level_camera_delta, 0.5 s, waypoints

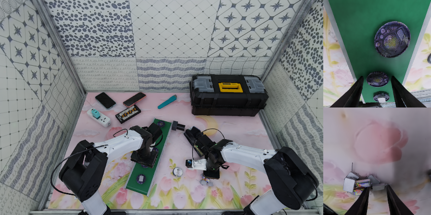R 225 874 311, 0 100 0, 16 0 99, 34. L -77 834 345, -1 100 -1, 94 0 -34, 56. Camera 887, 0 77 64, 100 0 0

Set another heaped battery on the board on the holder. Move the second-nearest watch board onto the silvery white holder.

R500500499499501500483 L500500500500500500476
